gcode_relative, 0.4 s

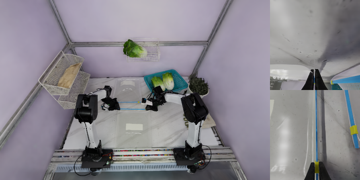R 336 -49 38, 1 61 -79, 100 -3 -1, 7. L 344 189 29, -3 -49 -87, 100 -4 -2, 2. Camera -162 52 874, 65 0 -76, -1 -100 -1

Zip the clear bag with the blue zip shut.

T1 G91 G1 X-1.4 Y0.2 Z-0.6 A-0.1 B0.3 C-0.1 S24.4
T2 G91 G1 X1.0 Y1.0 Z-0.1 A0.3 B-0.6 C0.0 S14.3
